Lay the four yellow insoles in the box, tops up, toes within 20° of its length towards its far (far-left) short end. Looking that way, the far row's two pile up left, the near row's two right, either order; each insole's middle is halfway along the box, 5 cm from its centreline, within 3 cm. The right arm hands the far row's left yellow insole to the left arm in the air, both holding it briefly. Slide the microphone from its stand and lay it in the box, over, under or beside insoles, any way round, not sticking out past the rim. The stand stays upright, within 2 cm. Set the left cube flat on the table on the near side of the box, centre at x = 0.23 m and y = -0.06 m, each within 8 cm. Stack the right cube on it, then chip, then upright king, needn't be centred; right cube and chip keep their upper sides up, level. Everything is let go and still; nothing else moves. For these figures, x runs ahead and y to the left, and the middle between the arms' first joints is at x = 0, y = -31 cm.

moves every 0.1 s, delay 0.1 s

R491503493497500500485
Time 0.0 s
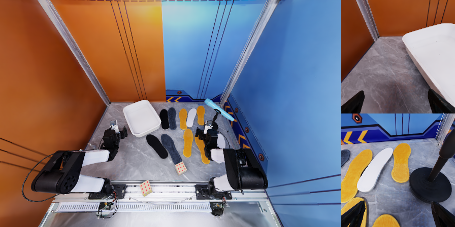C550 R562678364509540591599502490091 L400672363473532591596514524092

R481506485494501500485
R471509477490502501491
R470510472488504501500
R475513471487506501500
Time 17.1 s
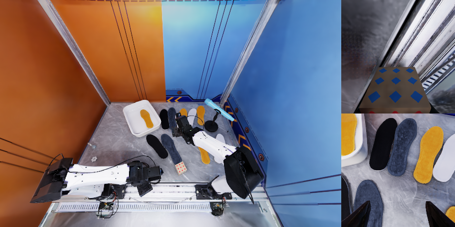C550 R513669358481574565596500528076 L461688272499599489551491414055

R537515472498503500500 L474482528502498500500
R527510478 L479486520
R524511479499501500500 L478488519502502501500
R525513479499501500500 L476489523503502501500
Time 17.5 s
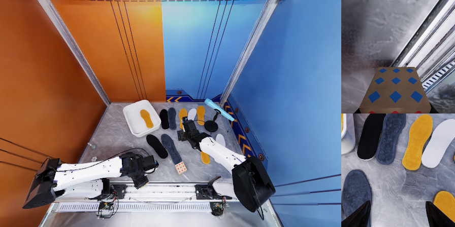C550 R522672352484575564597500524076 L456684279500599489555491417055

R533520473498502499500 L473487531503500500500
R525515478 L479489523504502500500
R523514479499501500500 L480490522503503500500
R525516479499501500500 L478492525503503500500
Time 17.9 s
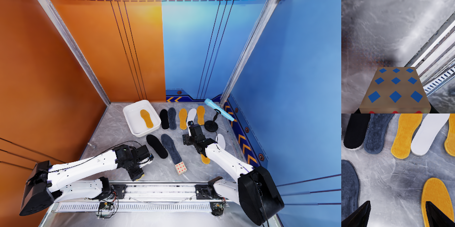C550 R532677346487575564598499521076 L448681288499600491558493419055

R532521473498502500500 L474491532503501500500
R523517478 L481492523503503499500
R521516479499500500500 L481496523504505499500
R523517478499500500500 L479500525504504500500
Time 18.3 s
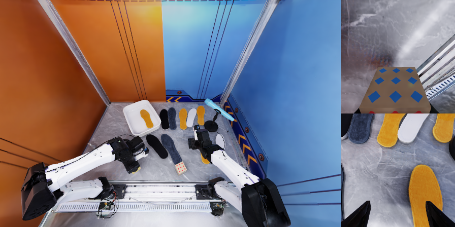C550 R541681341490576564599499516076 L442679296500600492561494421055

R530522473498501500500 L474503532504502500500
R521518478 L482503524503503500500
R519518478498498500500 L483506526504504500500
R520520477497498500500 L483508530504503499500
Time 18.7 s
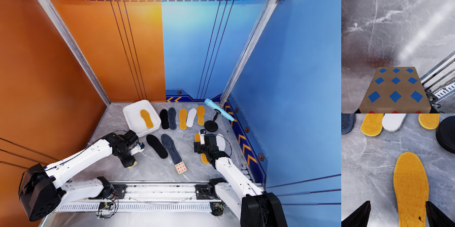C550 R551685336493576564599499512076 L434680304499600493563495422055

R528524472497500500500 L478509537505501499500
R517520477497498500500 L485507529505502499500
R504514483497496501500 L486508530506504499500
R494509489497494501500 L485508531506503499500
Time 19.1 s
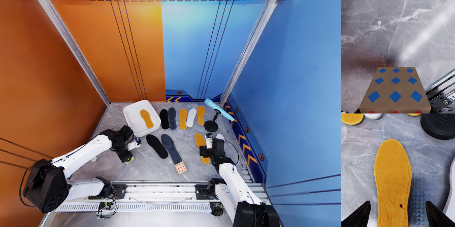C550 R560689331497576564600498508076 L427683312500600494565496424055

R492509490497495502500 L482510534506501499500
R494509490497497502500 L488507527506502500500
R495509490497498502500 L494510521506504500500
R496508491497499501500 L497512516505504500500
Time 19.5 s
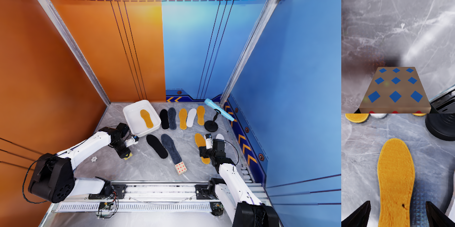C550 R559690330494577564599499512076 L423686318500600496566497425055

R498506493 L496515514504502500500
R499503496 L496516510503501500500
R499502498 L496515507
L497512504
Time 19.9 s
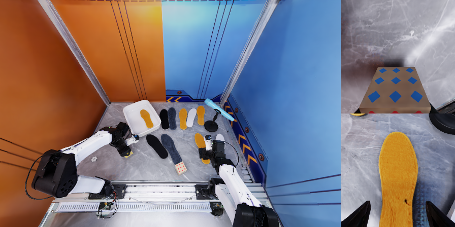C550 R559691328493578562599499512076 L422689322500600498566498425055

L497510502
L498508501
L498509499
L498509499
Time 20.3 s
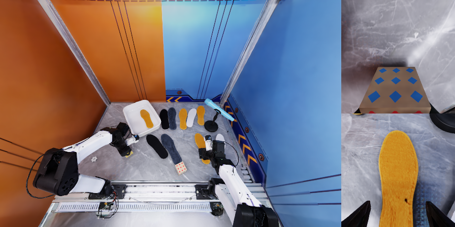C550 R558691328493578562599499512076 L422690323501600499565499424055

L498510499
L498511499
L498511499
L498512498
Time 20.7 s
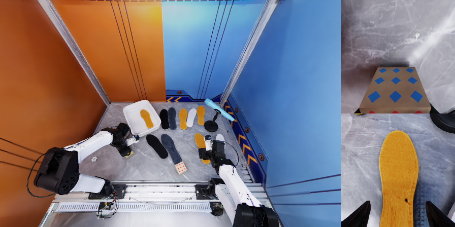C550 R558691328493578562599499512076 L422691323501600499565499424055

L498510499
L498508499
L498506499
L498506499
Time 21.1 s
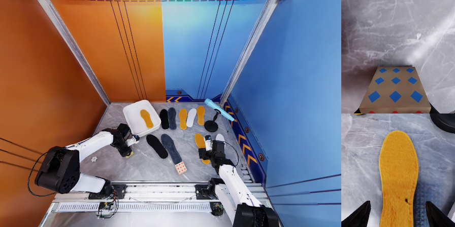C550 R558691328493578562599499512076 L422692323501600499565499424055

L498506498
L498506498
L498504498
L499503499
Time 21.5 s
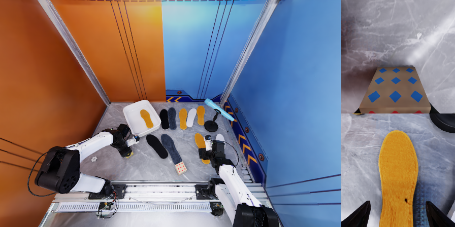C550 R558691328493578562599499512076 L421693323501600499565499424055

L499503499
R499502500500500500495 L499503498
R497504500500499500495 L499503498
R497505500500499500492 L499502498
R499506501501500500494 L499502498
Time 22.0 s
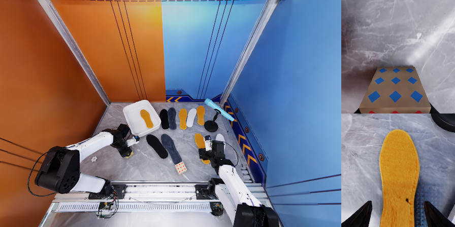C550 R558692328493578562599499513069 L421693323501600499565499424055

R500507501 L499502498
R500507502 L499502498
R500507503 L499502498
R501506504 L499502498
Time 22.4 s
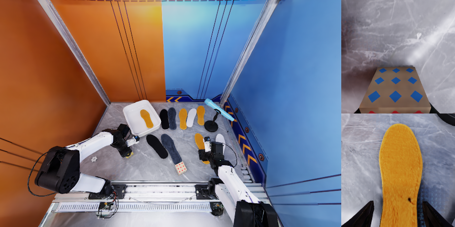C550 R558695327493578562599499512066 L421693323501600499565499424055

R501505503 L499502498
R501505503 L499502498
R501506503 L499502498
R501506503 L499502498
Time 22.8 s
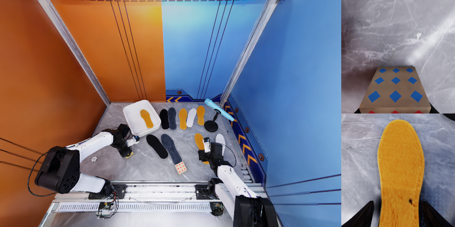C550 R558697327493578562599499512066 L421693323501600499565499424055

R501506503 L499502498
R501506504 L499502498
R501508502 L499502498
R500500500 L499502498
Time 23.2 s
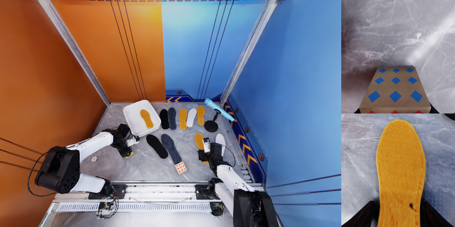C550 R557698329492576564599499512066 L421693323501600499565499424055

R500500500500500500500 L499502498
L499502498
L499502498
L499502498
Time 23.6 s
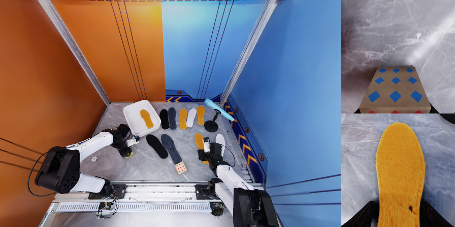C550 R558698329493576565599499512066 L421693323501600499565499424055

L499502498
R500502499 L501499497499500500490
R500503500 L502495497
R500503500500500500493 L502495497500500500526
R500503499499500500493 L502495499500500500526
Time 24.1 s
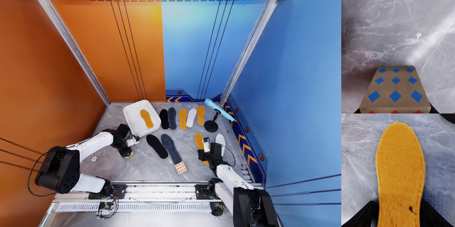C550 R557698330493576565599499512063 L421693323500600499565499424062

R500503498499500500486 L502495499500500500517
R500503498499500500486 L502495499
R500503498499500500486 L502495499
R500503497499500500493 L502495499
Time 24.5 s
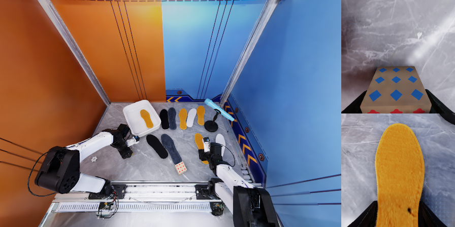C550 R557698330492576565599499512055 L421693323500600499565499424079

R500503497499500500493 L502495499
R500503497499500500493 L502495500
R500503497 L501496502
R497489499 L501483503
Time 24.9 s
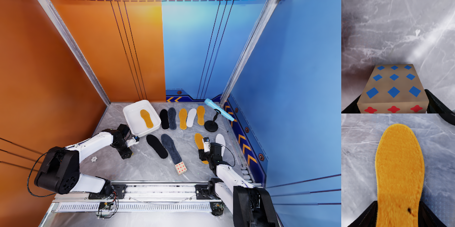C550 R557698330493575565599499512055 L421693322500600498565499424079

R493476502 L500471503
R477465512499497500490 L499459503
R464456526501496501490 L498455499
R460460529501497501490 L497471494
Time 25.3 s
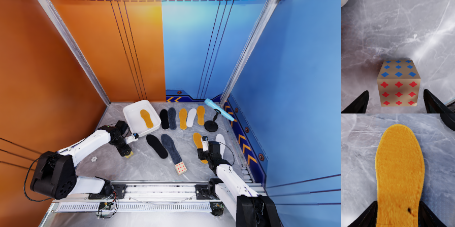C550 R550691332489576564598499518055 L422681325501600503565501424079

R466467527501500501490 L497487491496500501500
R472471525501502501490 L497500491495500501500
R483477519501503501490 L498502494496500501500
R481474521503502501490 L498502498
